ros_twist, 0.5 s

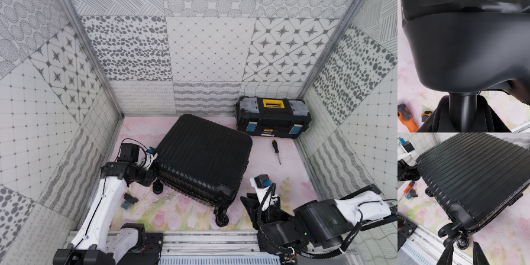R 86 -105 302, 67 45 -59, 45 -88 -16, 22. L 235 269 160, 36 -19 -91, -43 -90 1, 45. Camera -106 62 887, 62 -1 -78, -1 -100 1

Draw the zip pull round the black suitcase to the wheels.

right_twist: {linear: {x: 0.000, y: 0.000, z: 0.000}, angular: {x: 0.00, y: 0.00, z: 0.00}}
right_gripper: {position: 0.021}
left_twist: {linear: {x: -0.002, y: -0.002, z: 0.000}, angular: {x: 0.00, y: 0.01, z: -0.01}}
left_gripper: {position: 0.000}
